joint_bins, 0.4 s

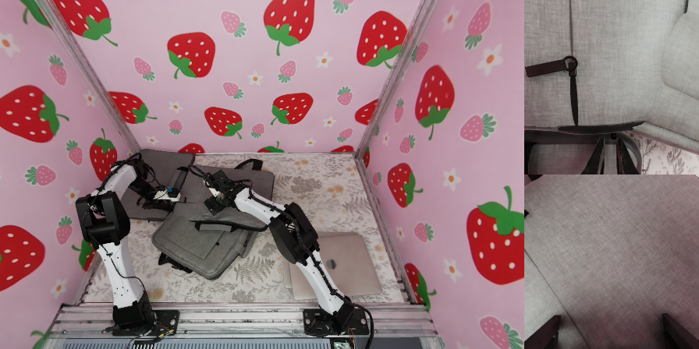R joints 45 132 109 -29 0 -1, 426 111 78, 44 44 -78, 71 -71 0, 89. L joints 11 130 110 -82 23 109, 398 321 61, -11 -42 -90, -99 10 7, 12. Camera -92 -88 879, 63 1 -78, 0 -100 -2

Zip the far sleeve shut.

128 128 128 128 128 128 249 128 129 129 127 128 129 22
